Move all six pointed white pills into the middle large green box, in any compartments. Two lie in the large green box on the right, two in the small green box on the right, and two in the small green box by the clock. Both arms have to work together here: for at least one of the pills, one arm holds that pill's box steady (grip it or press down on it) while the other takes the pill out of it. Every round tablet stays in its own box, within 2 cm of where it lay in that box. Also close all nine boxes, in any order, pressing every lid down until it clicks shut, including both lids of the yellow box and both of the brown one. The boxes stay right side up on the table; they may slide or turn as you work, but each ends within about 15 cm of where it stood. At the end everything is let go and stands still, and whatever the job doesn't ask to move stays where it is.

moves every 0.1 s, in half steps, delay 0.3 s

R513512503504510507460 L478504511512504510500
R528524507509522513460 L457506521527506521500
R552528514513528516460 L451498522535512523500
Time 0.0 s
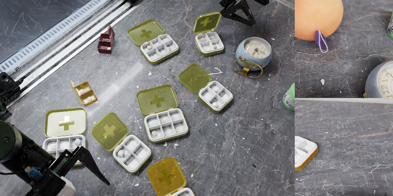C563 R476619255572542445439500421094 L576619373574545450445499417094

R564524511513534516471 L457494519539514523500
R554520505513536514481 L462506516539516523500
R551522508513538512495 L459518519542516524460
R551526510513540514500 L459516521539516523460
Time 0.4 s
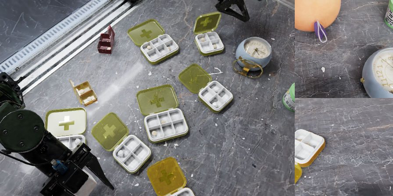C563 R485623260566550444435499424031 L571615375569554452442503419094

R554526513513536512500 L463506518534518517460
R556524515511538512500 L465498517532518516460
R552526516511538512500 L464496515532520516461
R550526516509538513500 L466496513529520514480
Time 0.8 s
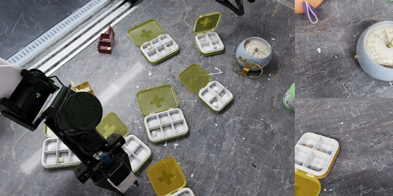C563 R497626264556557439427499432026 L566617377559569458435510425046

R551522518508536509500 L466496513528520515500
R551520518507534507500 L464500515528518515500
R557516519507534505500 L466498513526518515500
R539514512505528503500 L474498512521516512500
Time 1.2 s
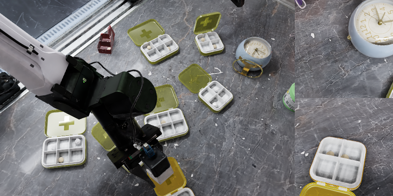C563 R509629268545562436418500442026 L562617378551578463428515433004

R539518512504524501500 L470500514524520516500
R539526512502522502500 L462498516529524521500
R532522508500518502500 L468496513524520518500
R513516505498514502500 L462496512524524519500
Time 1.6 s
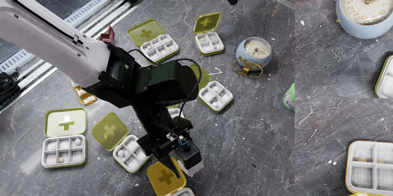C563 R520630271539565434413503452026 L558617379543584468422517440004

R491506498497510505500 L455502517527526523500
R490500492496508503500 L450500516530532528500
R494498493496508501500 L446498517529534531500
R496496493496506501500 L446502515527536531500
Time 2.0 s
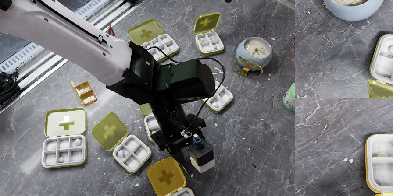C563 R524634273535566434410504456026 L554617380533591474415517450004

R499496494496506501500 L446506515524536530500
R501498496 L453514512517528525500
L463518510512520518500
R498506500 L471516508507512513500
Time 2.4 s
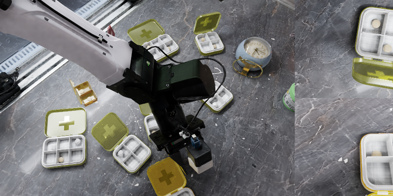C563 R524633272534565432409504458026 L549618381518597483407512466004

R498504502 L475518505504510509500
L475522507504508511500
L475524507504506509500
L480522504502506508500
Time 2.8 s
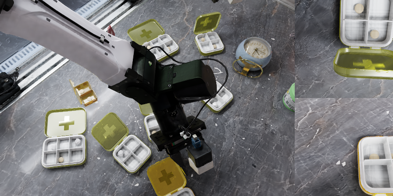C563 R524633272532565431409503459026 L546620382513598486404509473004

L482518502502504508500
L486510501501504506500
L487506498501504506500
L487506498501502506500
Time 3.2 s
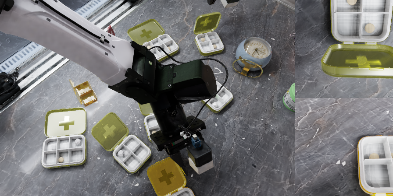C563 R524633272533565431409503459026 L544623383511599487403507475004

L488506500501502506500
L488506500501502506500
L488506502501502506500
L490504502501502506500
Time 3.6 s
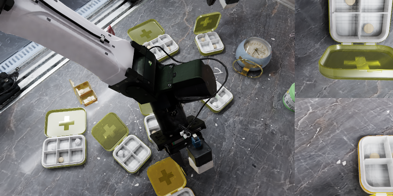C563 R524633272533565431409503459026 L544623383511599487403507475004

L493502504
L495502503
L496500503
hold
